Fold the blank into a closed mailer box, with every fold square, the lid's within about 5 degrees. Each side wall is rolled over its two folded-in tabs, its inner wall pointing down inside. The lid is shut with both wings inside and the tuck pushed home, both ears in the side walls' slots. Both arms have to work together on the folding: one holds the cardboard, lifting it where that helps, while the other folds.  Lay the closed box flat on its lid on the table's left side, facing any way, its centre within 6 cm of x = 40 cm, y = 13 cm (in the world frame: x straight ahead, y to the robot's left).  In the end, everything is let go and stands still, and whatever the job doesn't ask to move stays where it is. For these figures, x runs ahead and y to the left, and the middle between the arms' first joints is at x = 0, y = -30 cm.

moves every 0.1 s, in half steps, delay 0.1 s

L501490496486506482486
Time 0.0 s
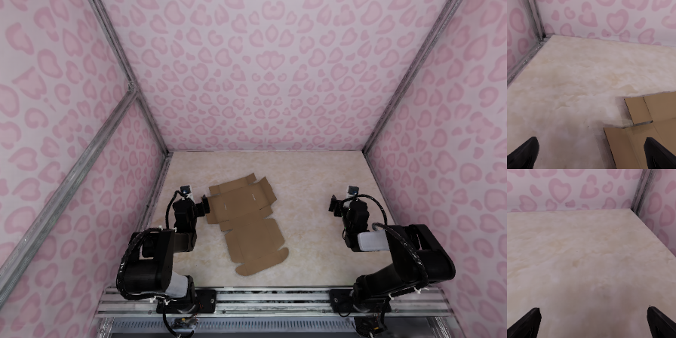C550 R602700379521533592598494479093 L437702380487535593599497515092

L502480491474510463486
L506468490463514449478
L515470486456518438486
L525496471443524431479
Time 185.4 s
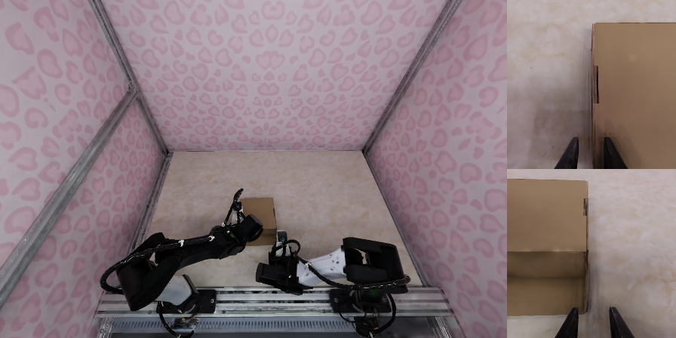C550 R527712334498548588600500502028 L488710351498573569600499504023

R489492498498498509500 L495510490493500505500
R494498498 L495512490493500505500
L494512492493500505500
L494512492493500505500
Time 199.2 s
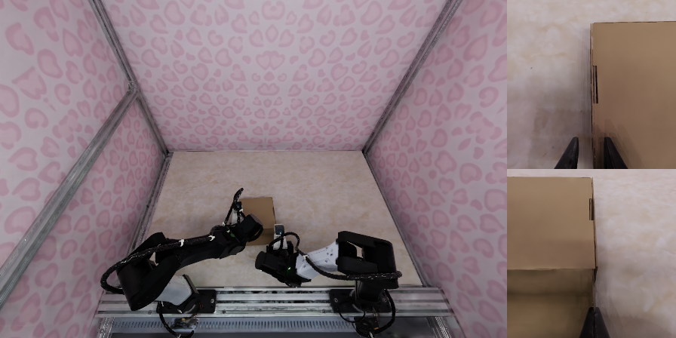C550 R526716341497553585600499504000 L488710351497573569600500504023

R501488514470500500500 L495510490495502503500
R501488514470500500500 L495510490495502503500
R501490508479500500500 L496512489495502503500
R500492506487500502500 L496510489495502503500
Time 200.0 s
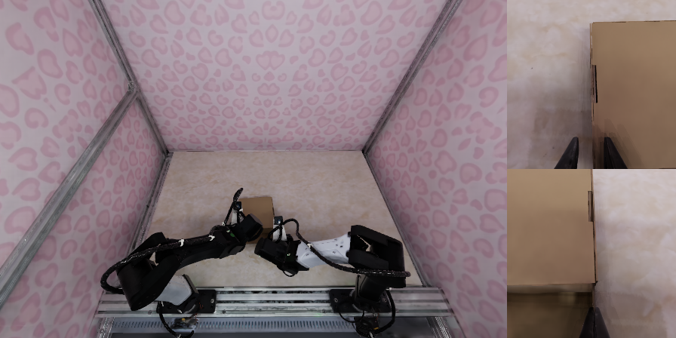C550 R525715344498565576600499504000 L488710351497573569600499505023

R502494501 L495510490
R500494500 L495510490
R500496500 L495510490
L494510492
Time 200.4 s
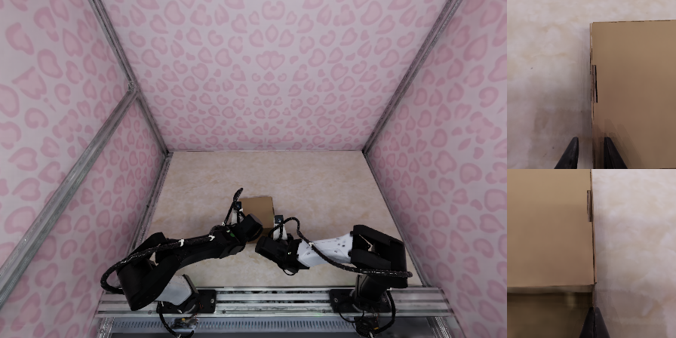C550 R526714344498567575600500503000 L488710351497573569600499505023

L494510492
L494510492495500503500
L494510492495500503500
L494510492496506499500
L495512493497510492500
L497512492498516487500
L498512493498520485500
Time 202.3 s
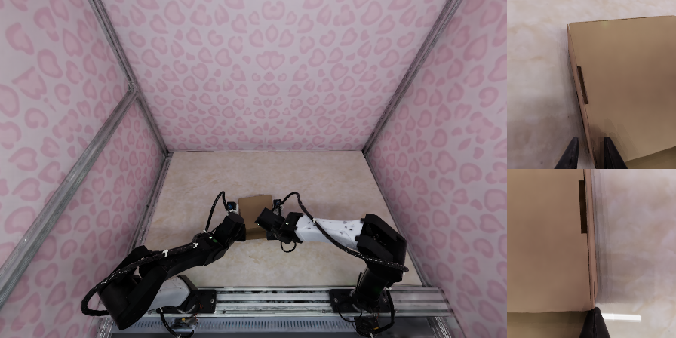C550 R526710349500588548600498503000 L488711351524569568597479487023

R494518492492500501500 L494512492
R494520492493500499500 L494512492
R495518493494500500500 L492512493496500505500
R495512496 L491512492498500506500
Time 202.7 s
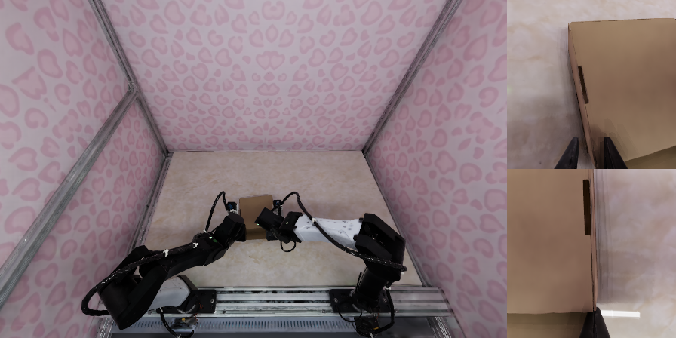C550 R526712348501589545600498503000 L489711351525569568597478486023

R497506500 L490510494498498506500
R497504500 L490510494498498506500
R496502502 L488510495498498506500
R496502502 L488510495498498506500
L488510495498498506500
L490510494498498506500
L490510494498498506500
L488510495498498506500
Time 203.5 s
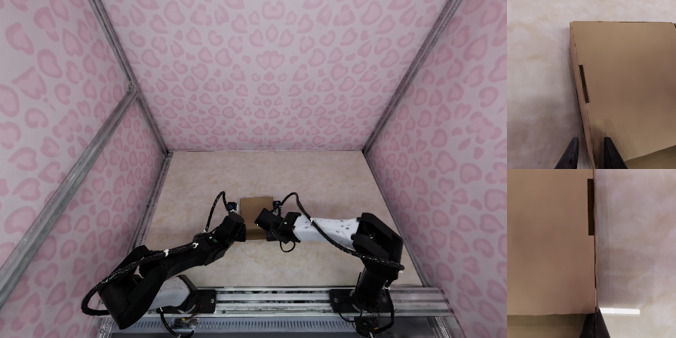C550 R526713348501590544600498503000 L489711351525569568597478486023

R499500502502500501510 L488510495498498506500
R499498502502500501510 L490510494498498506500
R499498502502498501508 L490510494498498506500
L488510495498498506500
R504498498 L488510495498498506500
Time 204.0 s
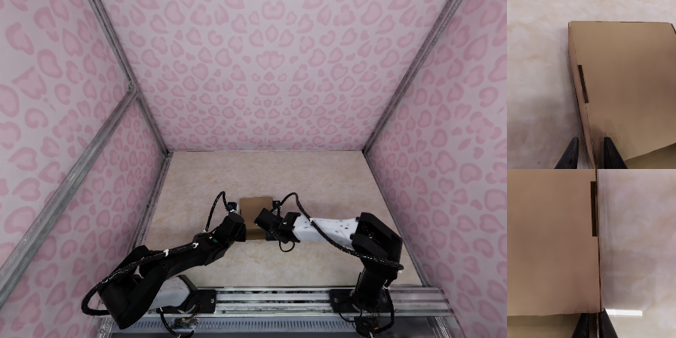C550 R525713348500589545600499502009 L489711351525569568597478486023

R505498497 L488510495498498506500
R505498497498498499510 L488510495498498506500
R505498497498498499511 L488510495498498506500
R505498497498498499506 L490510494498498506500
R505498497 L490510494498498506500
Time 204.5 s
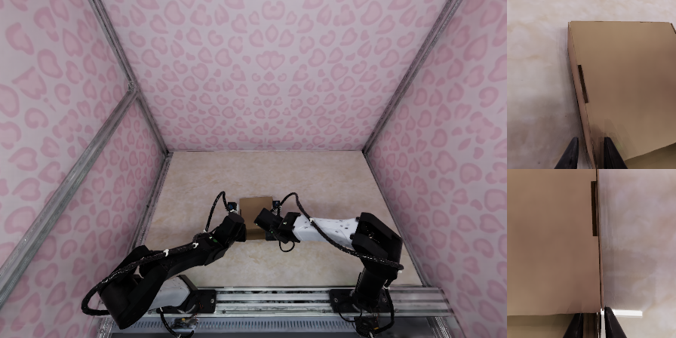C550 R525713348499589545600499503019 L489711351525569568597478486023

R505500497 L488510495498498506500
R505498497 L488510495498498506500
R505480488 L488488495498498506500
R506462478 L488466495498498506500
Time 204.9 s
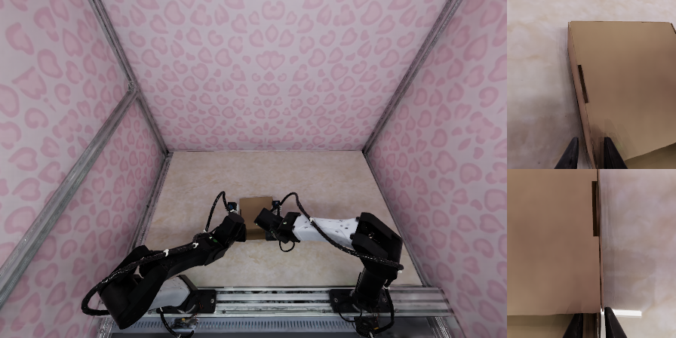C550 R525713348499589545600499503019 L489711351525569568597478486023

R504448471 L488444495498498506500
R501440472 L492422503
R492460461509492502500 L509416532510516495511
R487480454517484505500 L527412561516534485511
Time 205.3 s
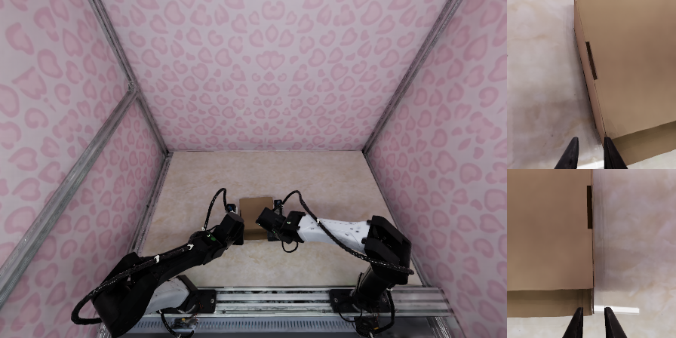C550 R525705345498589545600500505019 L485712344521580555598485484027

R490502448526476504495 L546400591524550473517
R488510453530474505495 L561392604529562467511
R470512474533472508492 L571386607535570464517
R450508493536472513495 L572384606537574464511
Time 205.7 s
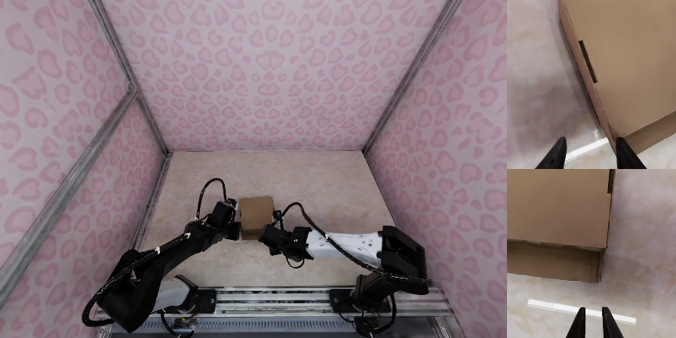C550 R525707334489585552598500521013 L486710349539583540590475466049

R436508503538472515494 L571390607539576465515
R432510504538470515500 L567398609540576466510
R431514503539470513495 L561412612540574466512
R432520502538470512495 L555422613539574468507
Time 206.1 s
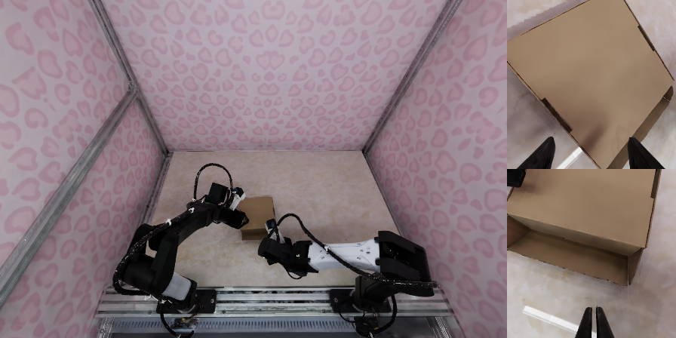C550 R518709332476577560594502534003 L492707357559577523572462442065

R447524512529480509500 L551430611539574468511
R459522522520488507500 L547436610538574469508
R469522532515496508500 L542444604536572471512
R478526531510500504500 L537452597535572472508
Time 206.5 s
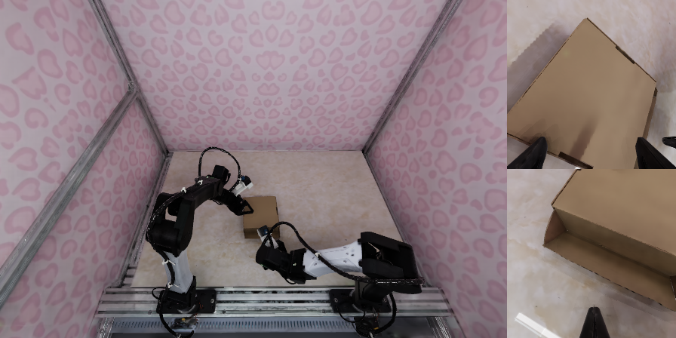C550 R510714332466569564589501546000 L499705371575567497539454420081

R487524523506502502504 L526476568533552478500
R492516515 L517500539529532485500
R493506508 L508516515526516491500
R493506505 L510522528529506491500
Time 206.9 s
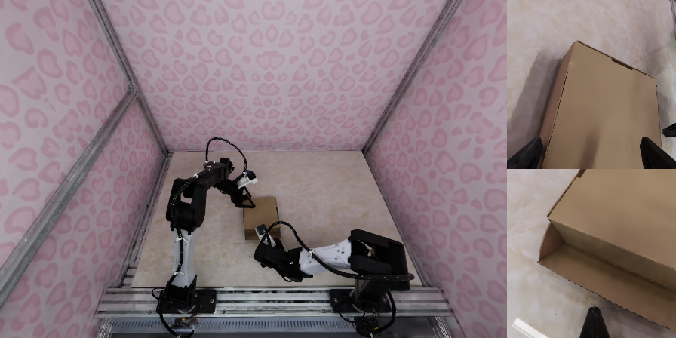C550 R509716335466568565589500546000 L501707375577561483518453414085

R496508505 L511512542531504492500
R497508503 L512498553532502494500
R497510503 L511486555532500494500
R500508503 L510478552529500494500
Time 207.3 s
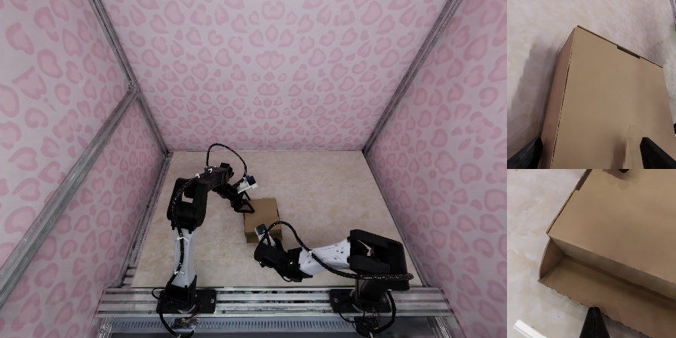C550 R509716335465567566589501546000 L501712373577560481516453413085

R502506501 L509478550529500494500
L509478548527500494500
L510478546527500494500
L510478543525500496500
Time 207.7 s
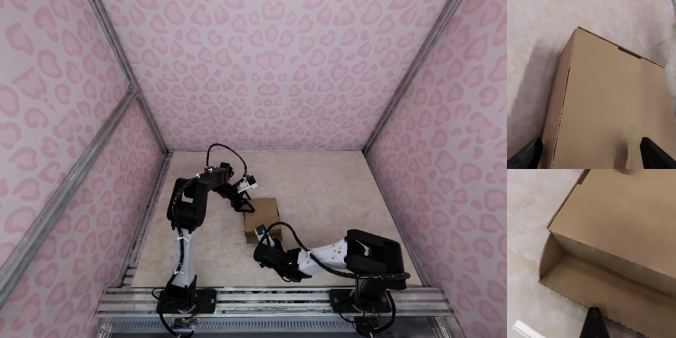C550 R509717335465567566589501546000 L501712374578560483515455412085

L508480536520500496500
L504486525515498498500
L502490513508498499500
L502494504
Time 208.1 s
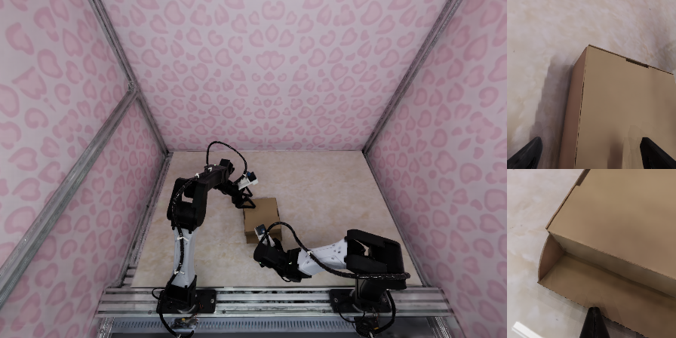C550 R509717335466567566589501546000 L502710379579560488515463408085

L498496499
L498496496
L497496495
L497496495
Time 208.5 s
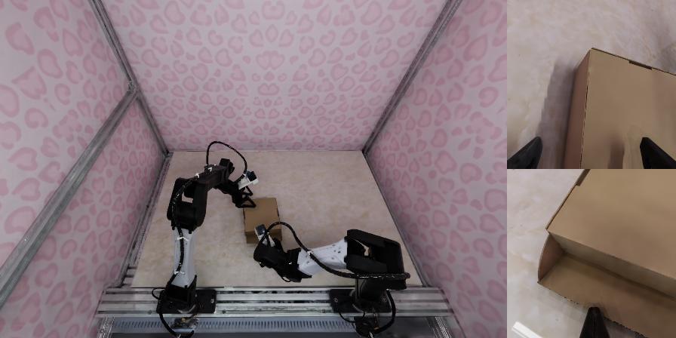C550 R509717335466567566589501546000 L502710380579560489515464408085

L498496496
L498498496
hold
L497502497
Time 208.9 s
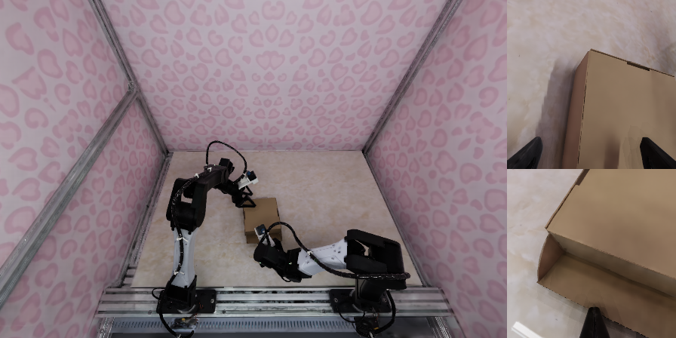C550 R509717335466567566589500546000 L502709379579560489515464408085

hold
hold
R508500488504502501500 L507508495500498500500
R518500476507504504500 L515516489500494500500
R519504482507504504500 L520520486500490500500
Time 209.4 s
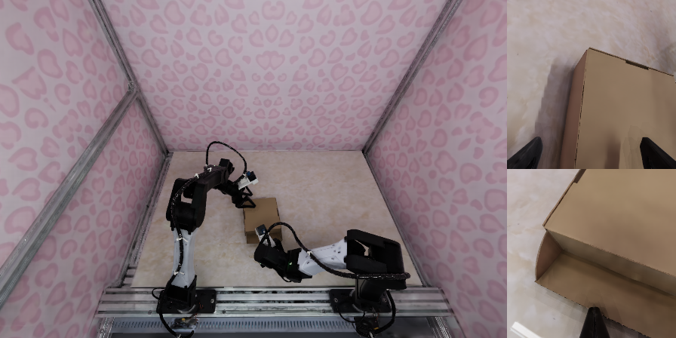C550 R511718334468567567589498545000 L502711378579560490517462409085

R505502491506502508500 L528518490503490500500
R495494506505502512500 L525512496506492500500
R491498508505502512500 L517508499508494499500
R492500506503502508500 L509508505508496499500
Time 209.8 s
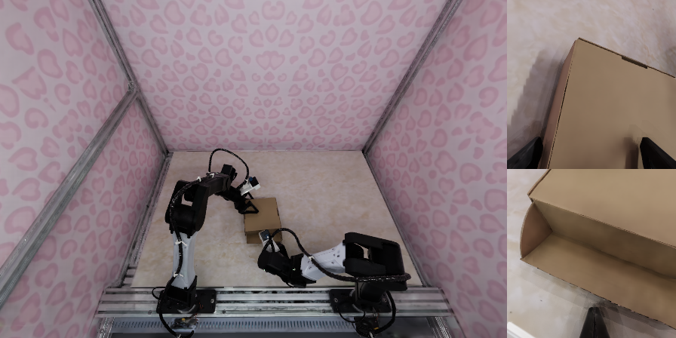C550 R513720332467565568590498545000 L505714374579560491520461410085

R490500505502502507500 L505510507507498498500
R491496513 L506514508
R491496522 L506518505
R491496529 L505516504
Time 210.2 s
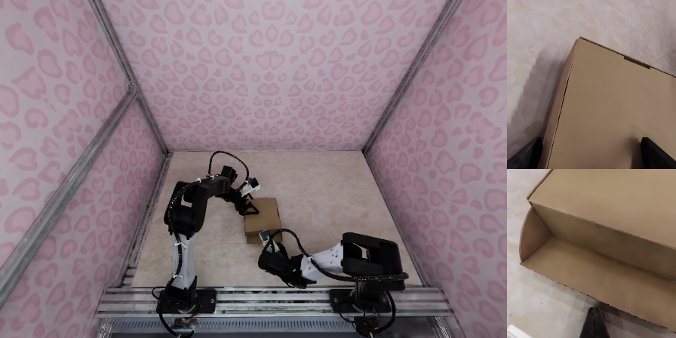C550 R513721334467564569590499543000 L505714373580560493521461410085

R489498530 L505516504
R483488525500494503500 L503516505
R480480520499494504500 L502516504
R477472517499492504500 L502516504
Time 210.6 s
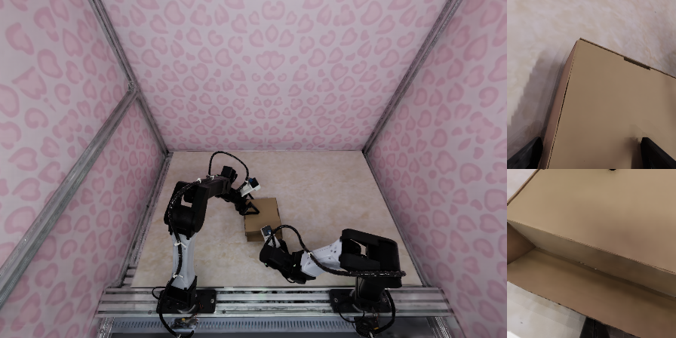C550 R515721338469564570591498542000 L505714374580559493521461410085

R476466516499494504500 L503516503
R473460519499494504500 L503516503
R472454520499494507500 L502516501
R476458516501494508500 L500516500
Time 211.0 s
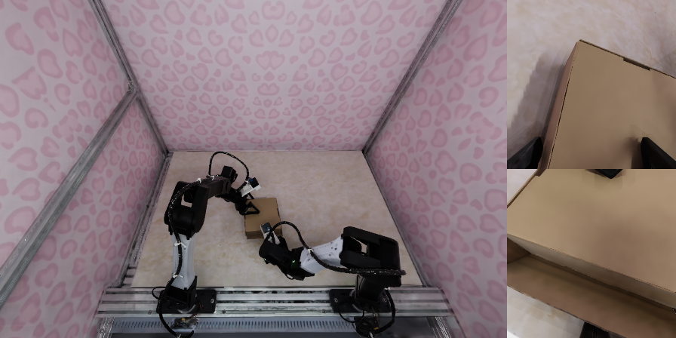C550 R514719341470565570591497542000 L506714374581559494520463409085

R476462516501494508500 L498516499
R475464513501494508500 L498516499
R474464517501494508500 L498516499
R474462520501494508500 L497516497
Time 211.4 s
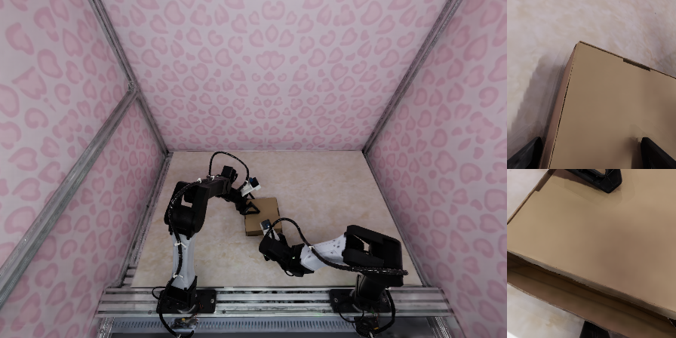C550 R515718342470565570591497542000 L506714374581558494520463409085

R474462520501494508500 L497516497
R473462522499494510500 L497514497
R473462516501494511500 L497514497498500506500
R473464513501494511500 L494514498498500506500
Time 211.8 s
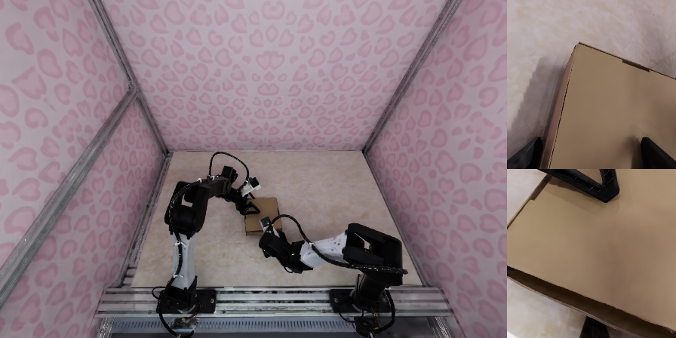C550 R515718345470566569591497542000 L506714374582558494519463409085

R474464509504494511500 L494514498498500506500
R474464509504496511500 L494514498498500506500
R474464509504496511500 L494514498498500506500
R474464509504496511500 L494514498498500506500
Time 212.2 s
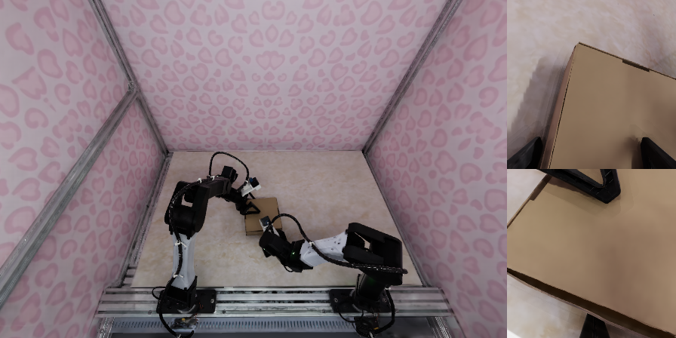C550 R514718345470567568590496543000 L506714374582557494519463409085

R475464510504496511500 L494514498498500506500
R479472508502498510500 L494514498498500506500
R488482508502500507500 L494514498498500506500
R492488509503502505500 L495514496498500506500
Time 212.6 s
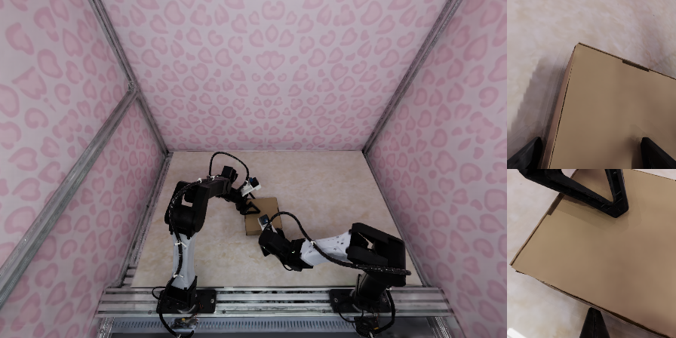C550 R512715345466566567589499545000 L507714374582557494519463409085

R495490509503502505500 L494514498498500506500
R496490507505502504500 L494514498498500506500
R496490507505502504500 L495514496498500506500
R496490507 L494514498498500506500
R496490507 L494514498498500506500
R496490507 L494514498498500506500
R496490507 L494514495498500506500
R498492506 L494514495496500507500
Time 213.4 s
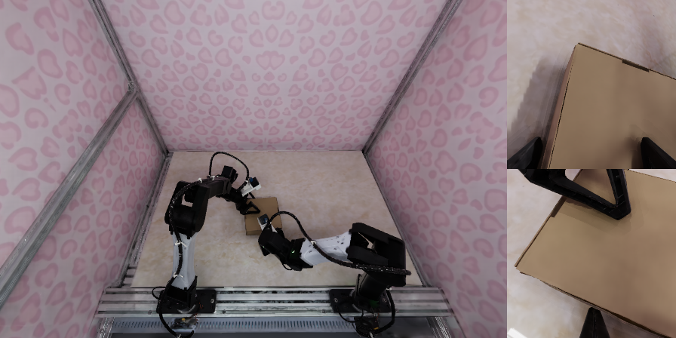C550 R511714345466565568589500545000 L507714375582557494519464409085

R499494504 L494514495496500507500
R499496504 L494514495496500507500
R500496503 L494514495496500507500
R503498503 L494514495496500507500
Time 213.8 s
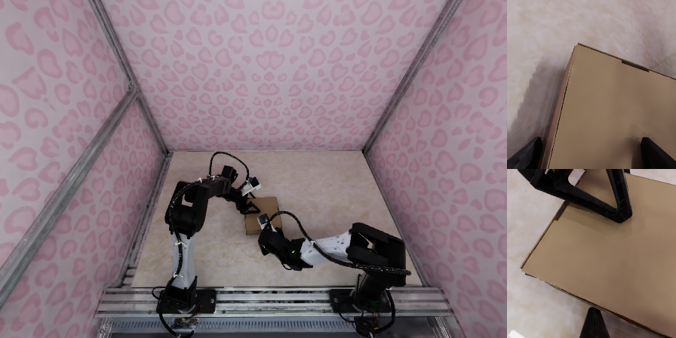C550 R511714345465564568589501545000 L507714375582557495519464409085

L494514495496500507500
L492514493496500507500
L494514492496500507500
L492514493496500507500
R502498507 L492514491496500507500
R501498511 L494512489496500507500
R501496517 L493512486496500507500
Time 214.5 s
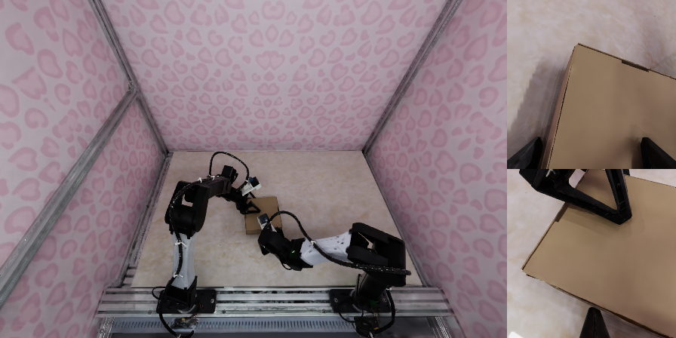C550 R511713346465564569589500545000 L507714375582557495519464409085

R500498518 L493512483496500507500
R501500514 L493514481493500508500
R499504507 L493514478492500509500
R499506504 L491514474491500508500
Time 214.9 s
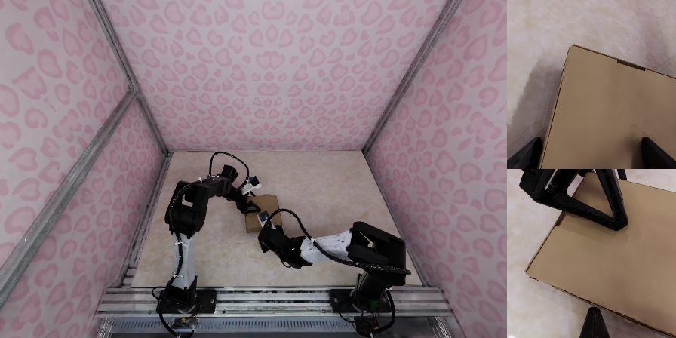C550 R511712348466563570590500544000 L507714377582557496519467408086

R499506502 L491514474489500509500
R499506502 L491514474489500509500
R499506502 L491514474489500509500
R499506502 L491514474489500509500
R499506502 L491514474489500509500
R497506500 L491514474489500509500
R497506500 L490514472489500509500
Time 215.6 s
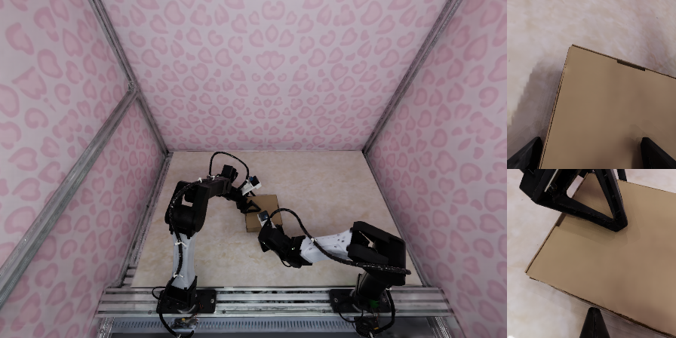C550 R511712348466563570590500544000 L507713377582556497519467407086

R497506500 L491514471489500509500
R498506499 L491514471489500509500
R498506499 L491516471489500509500
R498506499 L491516471489500509500
R498506499 L491516471488500511500
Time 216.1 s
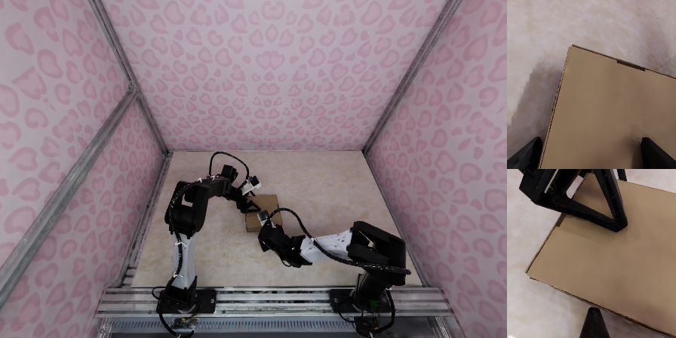C550 R511712348466563570590500544000 L507713377583556497519468407086

R498506499 L491516471486500509500
R498506499 L491516471486500509500
R500506494 L491514476486500509500
R499506492 L492514482486500509500
R500506484 L493512486486500509500
R500508479 L494512489486500509500
R501508472 L494512492488500508500
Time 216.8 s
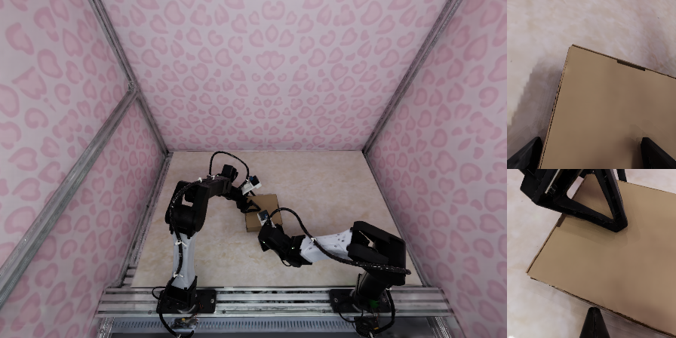C550 R511712349466563570590500544000 L507713377582557497519467408086

R502508467 L494510492491500508500
R506510463 L494510489491500508500
R507512458 L494510489493500508500
R510518458494498495500 L494510489493500508500
